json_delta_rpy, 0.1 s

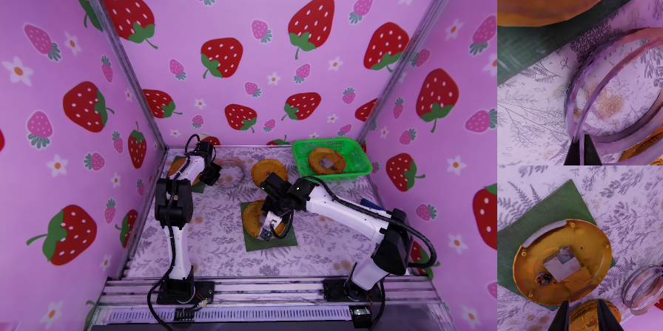R 227 0 156, 14 31 -94, 39 86 34, 25. L 471 232 62, 26 -19 -95, 78 -54 32, 4. Camera -118 77 874, 64 -1 -77, -1 -100 0

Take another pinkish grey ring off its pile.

{"right": {"grip": 0.28}, "left": {"position": {"x": -8.9, "y": -3.6, "z": 3.1}, "rotation": {"roll": 0.4, "pitch": 0.4, "yaw": -4.0}, "grip": 0.01}}
